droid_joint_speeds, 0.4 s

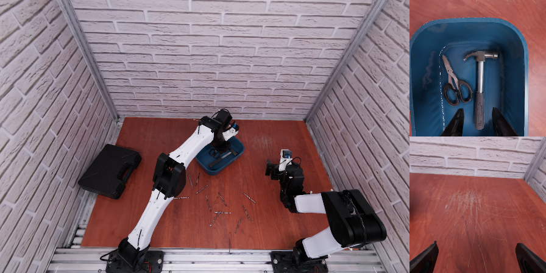R joints 6 89 20 49 10 -1, 389 -298 93, 93 -9 -35, -7 -99 9, 89. L joints -35 144 141 -66 6 16, 460 -34 98, 23 -29 -93, -78 -62 0, 32. Camera -106 74 887, 63 -2 -78, 0 -100 3

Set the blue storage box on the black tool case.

[0.00, 0.00, 0.00, 0.00, 0.00, 0.00, 0.00, 0.00, -0.12, -0.12, -0.08, -0.08, -0.54, 0.55]
